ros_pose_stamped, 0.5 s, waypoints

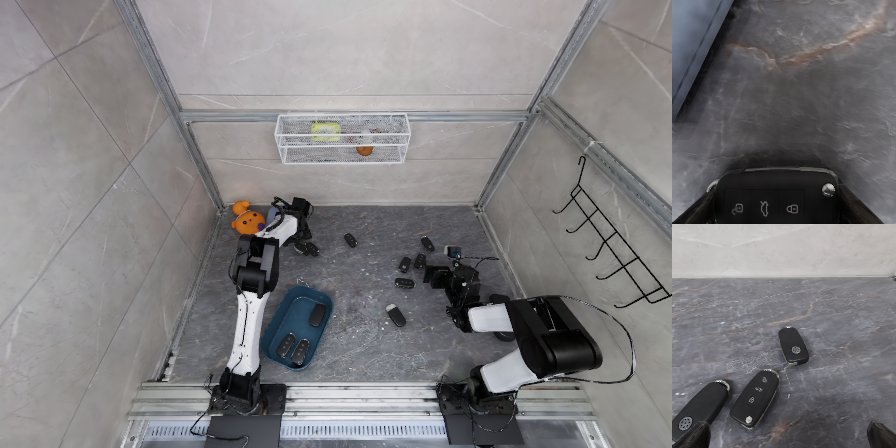R 377 -282 99, 93 -1 -36, -1 -100 1, 91. L 551 234 14, 40 17 -90, 37 -93 0, 65. Camera -118 71 887, 65 0 -76, 0 -100 0
right_pose: {position: {x: 0.3770, y: -0.2819, z: 0.0993}, orientation: {x: 0.824, y: 0.000, z: 0.566, w: 0.006}}
right_gripper: {position: 0.0908}
left_pose: {position: {x: 0.5513, y: 0.2343, z: 0.0141}, orientation: {x: -0.958, y: -0.185, z: -0.216, w: 0.044}}
left_gripper: {position: 0.0650}

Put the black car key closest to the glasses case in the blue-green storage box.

right_pose: {position: {x: 0.3770, y: -0.2819, z: 0.0994}, orientation: {x: 0.824, y: 0.000, z: 0.566, w: 0.006}}
left_pose: {position: {x: 0.4620, y: 0.2248, z: 0.1131}, orientation: {x: -0.974, y: -0.100, z: -0.202, w: 0.030}}
left_gripper: {position: 0.0423}
